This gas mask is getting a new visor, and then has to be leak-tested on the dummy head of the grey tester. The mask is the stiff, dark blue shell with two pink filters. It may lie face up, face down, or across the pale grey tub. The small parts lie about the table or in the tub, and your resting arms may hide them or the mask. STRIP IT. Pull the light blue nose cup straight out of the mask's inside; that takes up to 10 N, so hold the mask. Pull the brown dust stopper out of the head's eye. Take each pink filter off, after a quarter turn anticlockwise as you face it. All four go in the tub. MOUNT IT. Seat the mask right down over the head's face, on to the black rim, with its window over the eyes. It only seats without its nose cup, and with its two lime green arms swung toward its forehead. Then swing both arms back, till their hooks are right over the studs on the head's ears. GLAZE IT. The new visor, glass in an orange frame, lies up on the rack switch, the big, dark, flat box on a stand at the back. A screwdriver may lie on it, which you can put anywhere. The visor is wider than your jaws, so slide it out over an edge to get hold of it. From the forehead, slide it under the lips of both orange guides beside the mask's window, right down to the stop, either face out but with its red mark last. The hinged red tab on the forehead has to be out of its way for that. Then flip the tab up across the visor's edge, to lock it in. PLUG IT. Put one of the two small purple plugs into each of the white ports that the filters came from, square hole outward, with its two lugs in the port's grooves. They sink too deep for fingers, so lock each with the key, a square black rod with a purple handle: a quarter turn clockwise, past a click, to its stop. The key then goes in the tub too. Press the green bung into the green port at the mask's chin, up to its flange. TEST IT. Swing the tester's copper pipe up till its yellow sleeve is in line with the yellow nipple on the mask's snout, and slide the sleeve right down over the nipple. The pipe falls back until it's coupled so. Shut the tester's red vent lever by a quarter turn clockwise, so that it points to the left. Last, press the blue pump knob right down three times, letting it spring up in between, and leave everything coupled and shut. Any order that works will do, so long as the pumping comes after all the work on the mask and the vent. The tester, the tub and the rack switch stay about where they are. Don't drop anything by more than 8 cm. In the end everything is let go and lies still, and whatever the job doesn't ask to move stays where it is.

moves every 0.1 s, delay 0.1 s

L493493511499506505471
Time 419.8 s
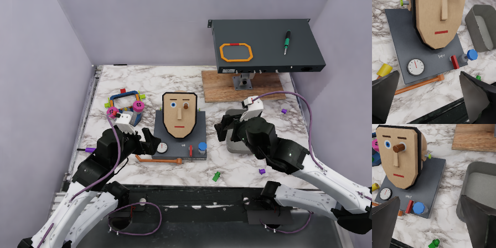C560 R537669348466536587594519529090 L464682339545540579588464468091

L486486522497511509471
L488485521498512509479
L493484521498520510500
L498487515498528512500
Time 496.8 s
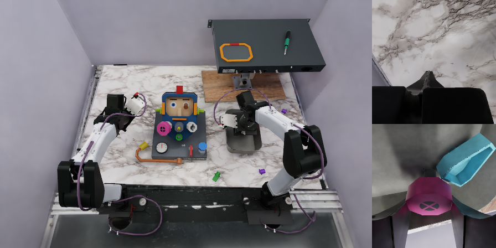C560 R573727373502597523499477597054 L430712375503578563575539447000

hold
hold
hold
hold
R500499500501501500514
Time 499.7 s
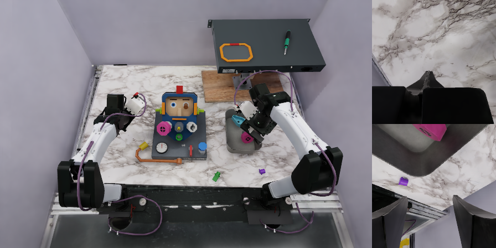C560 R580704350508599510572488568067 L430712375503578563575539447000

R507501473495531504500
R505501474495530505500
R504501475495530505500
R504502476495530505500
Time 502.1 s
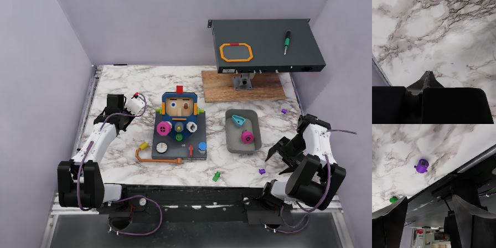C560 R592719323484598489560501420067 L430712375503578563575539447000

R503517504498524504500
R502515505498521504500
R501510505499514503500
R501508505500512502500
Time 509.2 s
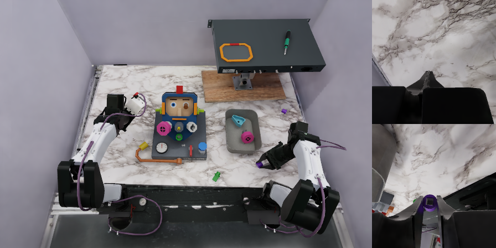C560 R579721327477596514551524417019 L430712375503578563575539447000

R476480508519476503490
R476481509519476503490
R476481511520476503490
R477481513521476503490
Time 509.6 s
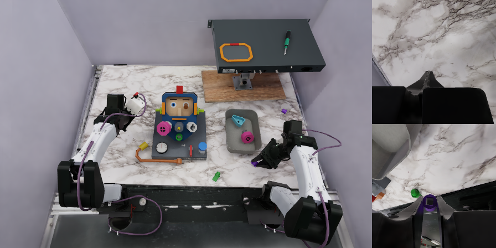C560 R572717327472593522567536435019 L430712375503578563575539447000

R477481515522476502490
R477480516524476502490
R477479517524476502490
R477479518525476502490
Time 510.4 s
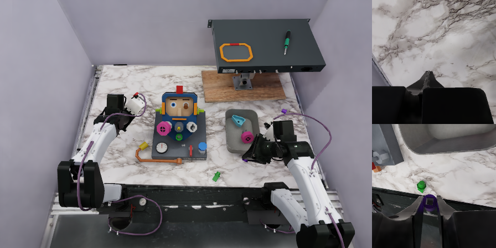C560 R561709331459582539585550484019 L430712375503578563575539447000

R475480518526475502490
R475481517526475502490
R475482517526475502490
R475482516527475502490
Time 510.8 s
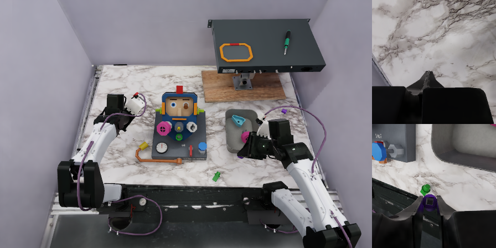C560 R555705334450574544585551512019 L430712375503578563575539447000

R475483516527476502490
R474484515527476502490
R474486514527476502490
R474487513527476502490
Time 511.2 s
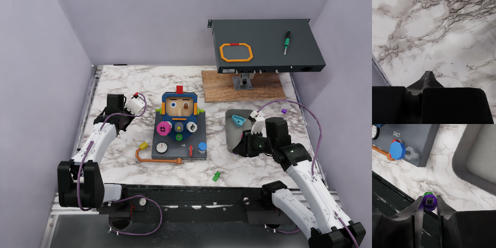C560 R549701336441565547580545539019 L430712375503578563575539447000

R474487513528475502490
R474486513528475503490
R474486513529475503490
R473486512529476503490
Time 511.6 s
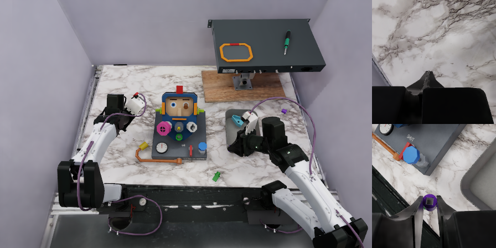C560 R543699339431556547571535562019 L430712375503578563575539447000

R472487511529476503490
R472487511529476503490
R473487512529476503490
R473487511529476504490
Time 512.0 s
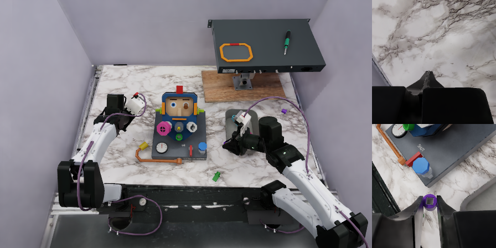C560 R537697341422546543557520580019 L430712375503578563575539447000

R473487510530476504490
R473487509530476505490
R473486508531476505490
R473485507531476506490
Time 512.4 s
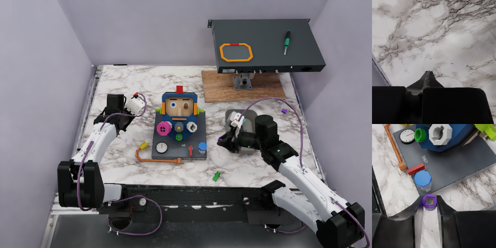C560 R531695343415537537540503591019 L430712375503578563575539447000

R473486506532477506490
R474486505532477507490
R474486505532477508490
R475485504532477508490
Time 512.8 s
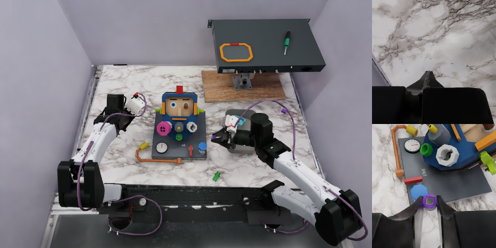C560 R525694346408528527524484596019 L430712375503578563575539447000

R475485503533477508490
R475485501533477509490
R475485500534478510490
R482488498526483508490
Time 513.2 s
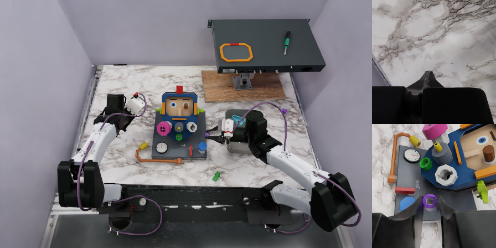C560 R519694349403520516508463593019 L430712375503578563575539447000

R486489497523485507490
R488489496520487507490
R488491497520487507490
R487493497519487506490
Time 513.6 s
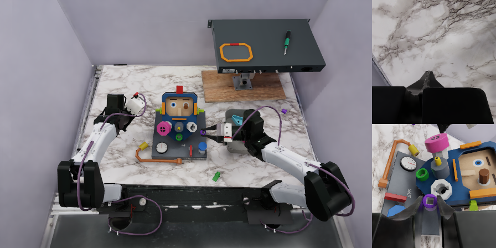C560 R515692350401513508500449586019 L430712375503578563575539447000

R491493496516490505490
R492492495515491505490
R492491496514491505490
R491492497514491505490
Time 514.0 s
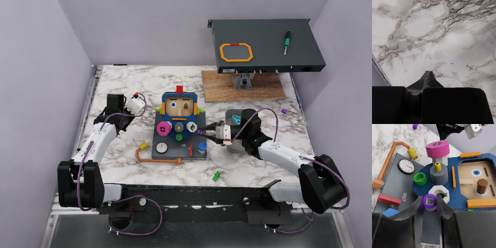C560 R513692350401510503496440580019 L430712375503578563575539447000

R491494497513490505490
R491492498514490505490
R490489498515490506490
R492488498513492505490
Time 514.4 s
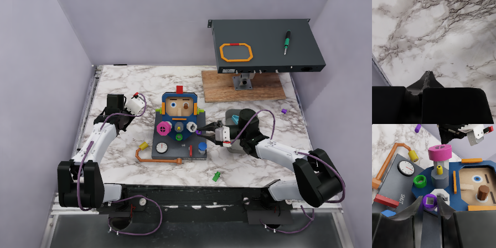C560 R511694350400509498492436576019 L430712375503578563575539447000

R494486498512494505490
R495486498510495504490
R496487498508496504490
R496489498507496503490
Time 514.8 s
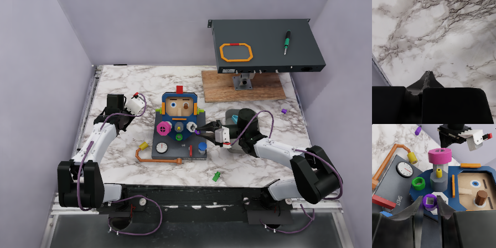C560 R510693350400508495491432573019 L430712375503578563575539447000

R497490498507496503490
R497491498506497503490
R498494499504498502490
R499498499
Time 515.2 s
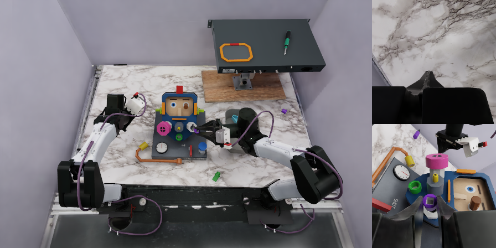C560 R509690350400506493491428569019 L430712375503578563575539447000

hold
hold
R500502501
hold
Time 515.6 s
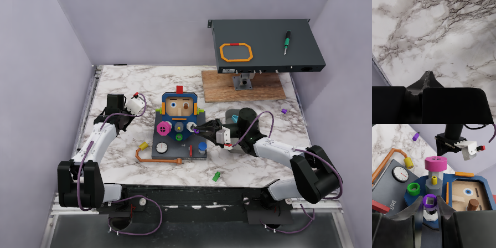C560 R509690350400505492491427568019 L430712375503578563575539447000

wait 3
R499503504500500500490
R498506506501499500490
R498505506
R498504506
R498501506503499500490
R498501506503499501490
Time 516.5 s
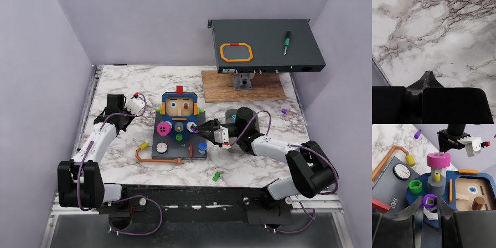C560 R508693351401506491490428569019 L430712375503578563575539447000

R498503506
R499505505
R499504505
R499501503
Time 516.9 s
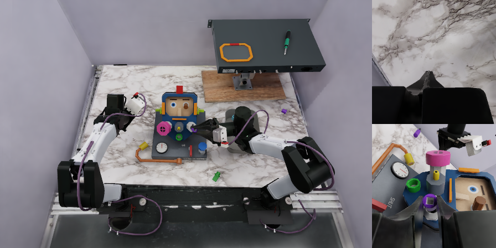C560 R507695353401506491489428568019 L430712375503578563575539447000

R500498502
R500497500
R501497500
R501498500
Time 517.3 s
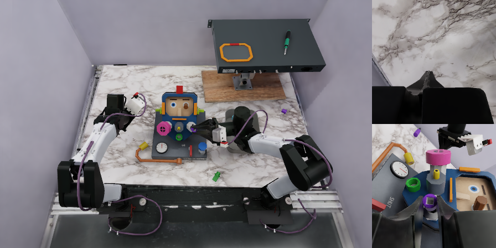C560 R507695353401506491489427568020 L430712375503578563575539447000

R501498501
hold
hold
hold
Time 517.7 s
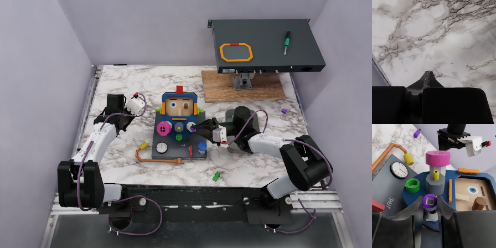C560 R507694353401505490489427567020 L430712375503578563575539447000

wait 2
R502501502
R502502503
R502501503
R501501502
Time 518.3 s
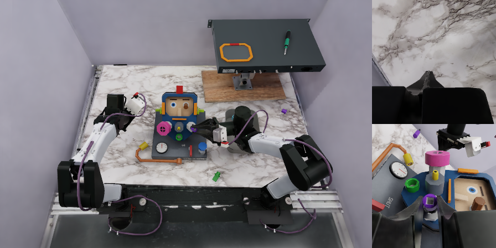C560 R507694353401505490489426567020 L430712375503578563575539447000

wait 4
R501501501
R501502501
R500503502
R499503501
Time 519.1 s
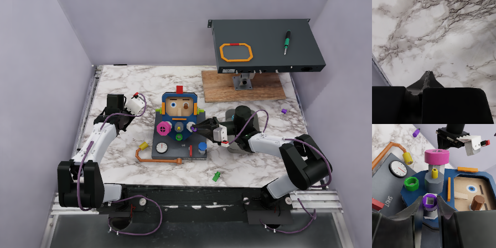C560 R507695354401505490490427567020 L430712375503578563575539447000

R499502501
R499501502
R499501502
R499502503
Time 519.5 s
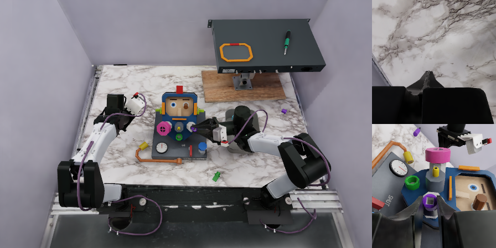C560 R507696355401505490489427567020 L430712375503578563575539447000

R498503504
R497504506
R496505506
R498504505
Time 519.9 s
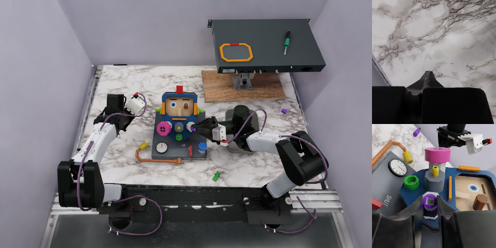C560 R506696356401505489489427567020 L430712375503578563575539447000

R499502503
R499502502
R499502502
R499502503
R499502503
R499502502
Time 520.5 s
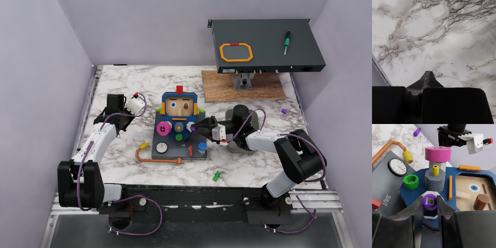C560 R506697356401505488489426567020 L430712375503578563575539447000

R499502502
R499502502
R499501502
R499501502
R500501502
R500501502
R500501503499502499514
R500501502499502499513
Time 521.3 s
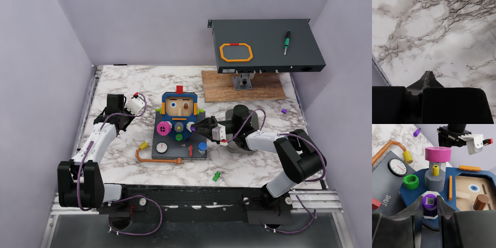C560 R506697356401505488489426566020 L430712375503578563575539447000

R500501502499502499511
R501504501498502498500
R504499493
R507493487
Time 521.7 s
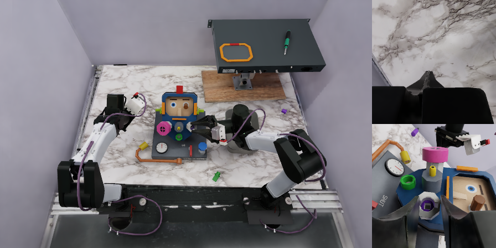C560 R506696357401504489490425565031 L430712375503578563575539447000

R510488481
R511484474
R506472479500502496500
R500462488500508491500
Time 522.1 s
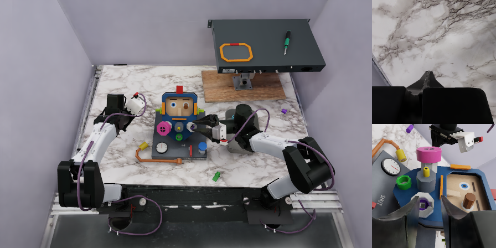C560 R508691356400506496493425566031 L430712375503578563575539447000

R495456498500513487500
R492453504500516485500
R494469507498519483500
R497486508495521481500
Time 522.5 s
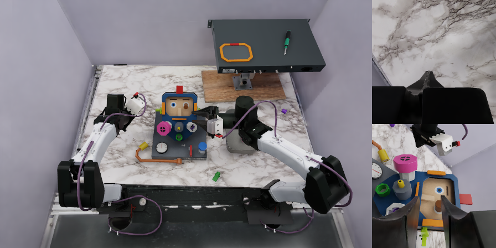C560 R505673357402514511496422563031 L430712375503578563575539447000

R498496509496521481500
R498495510498522482500
R497498513499522483500
R496502514500522483500
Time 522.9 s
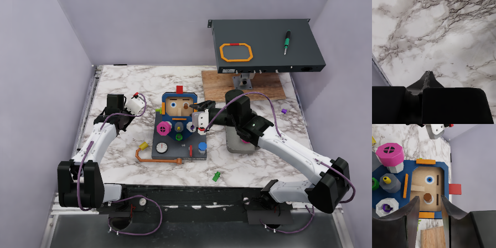C560 R503669361410531532497424565031 L430712375503578563575539447000

R497508515500522484500
R497510515501522485500
R497514515502522486500
R496515514502521488500
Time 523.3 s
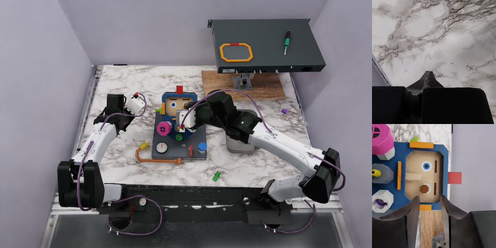C560 R500672365427547550496424565031 L430712375503578563575539447000

R497509511502516493500
R498506508501513497500
R498502506501510500500
R494499504502507502500
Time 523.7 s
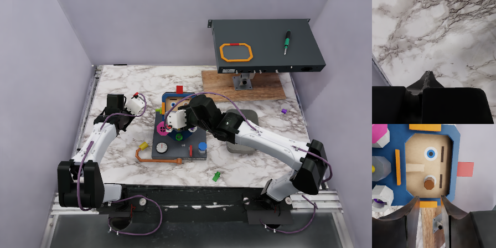C560 R501679369445555563495423564031 L430712375503578563575539447000

R491499502501505503500
R490500501501503503500
R489498501501502504500
R489498501501502505500
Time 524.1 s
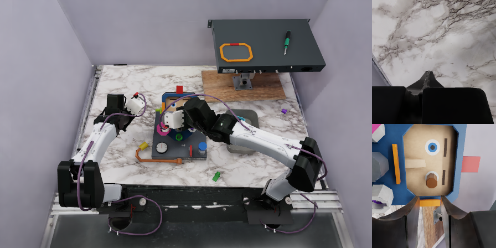C560 R501682370453557567496422563031 L430712375503578563575539447000

R488497501501502505500
R488494500500501506500
R487491499500499507500
R488489498500498508500
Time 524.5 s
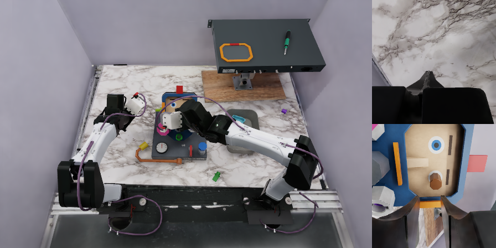C560 R501685371458558570496422563031 L430712375503578563575539447000

R489489497500497508500
R489490497500497508500
R489490497500497508500
R489490497500497508500
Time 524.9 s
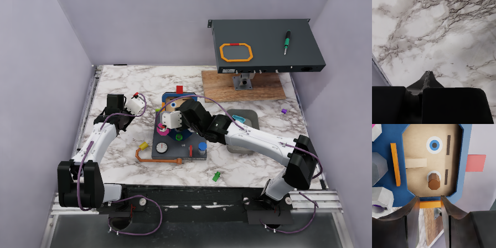C560 R501684371458558570497422562031 L430712375503578563575539447000

R490490497500497507500
R492491498500497506500
R495492499501498504500
R498493500
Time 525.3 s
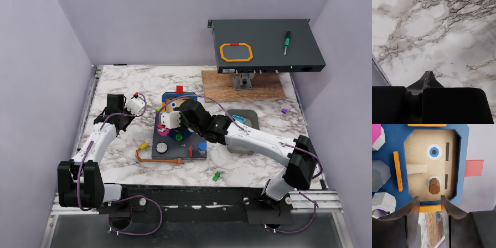C560 R499684371454556569499423563031 L430712375503578563575539447000

R500494500
R501495500
R502497500
R502499500
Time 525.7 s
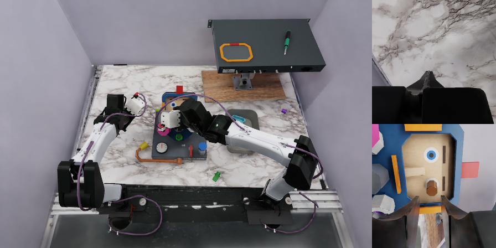C560 R498682371453555569501422563031 L430712375503578563575539447000

hold
hold
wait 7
R499504505499499500510
R498507510499498500510
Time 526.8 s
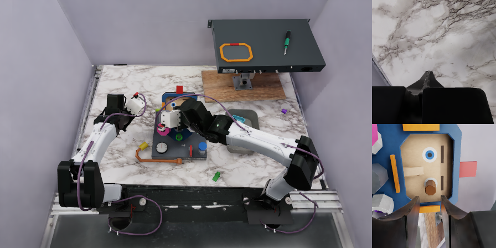C560 R498682371452554569501422562032 L430712375503578563575539447000

R498510514500498500508
R497513516
R498516517
R499521515
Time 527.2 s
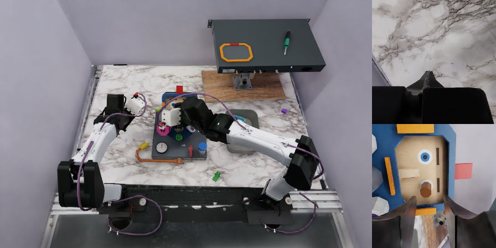C560 R498681373450552569502421561041 L430712375503578563575539447000

R499524512497499497500
R500524511497500497500
R501525511497500496500
R501526511497500496500
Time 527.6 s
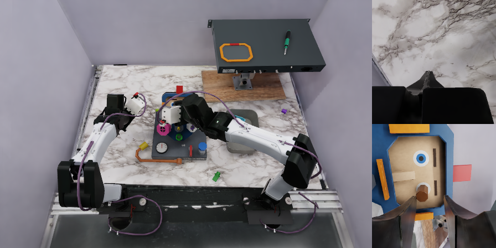C560 R498682376450552569502421561041 L430712375503578563575539447000

R501524509497500496500
R501522506497500497500
R501521505497500497500
R501519504497500497500
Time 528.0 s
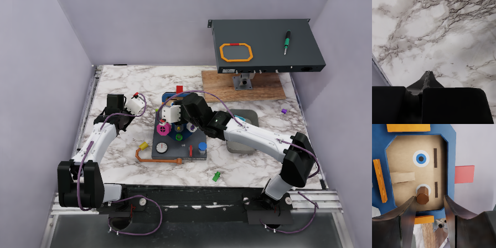C560 R498683377450552569502421561041 L430712375503578563575539447000

R501520504497500497500
R502520503497500497500
R502519503497500497500
R502514501498500497500
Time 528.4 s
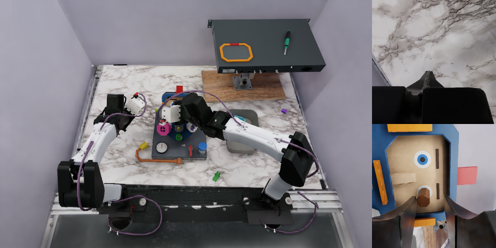C560 R498686378451553569501421562041 L430712375503578563575539447000

R500506500
hold
hold
hold
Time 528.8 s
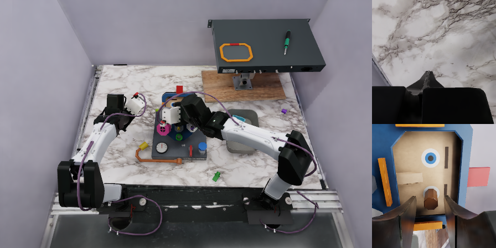C560 R498688378452555568500422563041 L430712375503578563575539447000

hold
R500499499500500500465
R500499499500500500465
R500499499500500500475
R500499499500500500489
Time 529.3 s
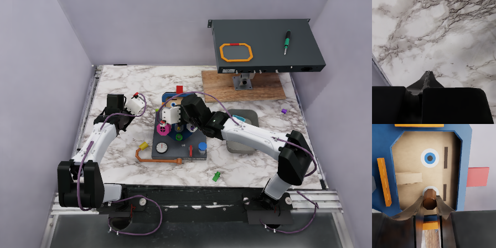C560 R498688379452555568499422563018 L430712375503578563575539447000

R500499499500500500489
R500499499500500500489
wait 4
R501496495 L500500500501500500540
R501492491 L500500500501500500540
R501489487 L500500500501500500540
R502486483 L500500500501500500539
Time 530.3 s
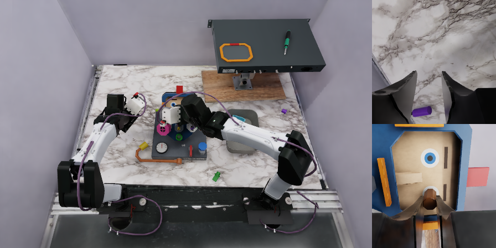C560 R498688379452555568500422563018 L430712375503578563575539447039

R502482479 L500500500501500500535
R502479475 L500500500501500500522
R503476471
R503472467
